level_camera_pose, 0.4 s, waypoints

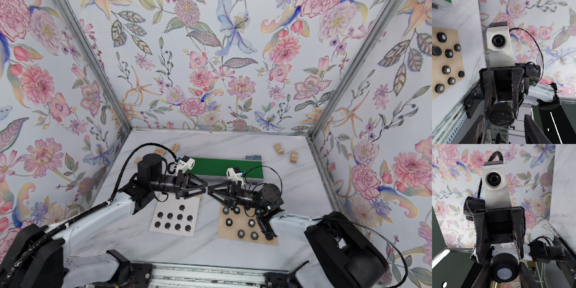R -16 572 280, -98 -13 16, -14 99 -5, 30. L -49 563 289, 99 16 -4, 16 -99 -2, 43. Camera 809, -1 76 65, 100 1 0
R496643320402487516486599495030 L488641322599516496516401498043

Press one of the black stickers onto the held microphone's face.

R497642321403486519485599497019 L485641323598517497517401498044
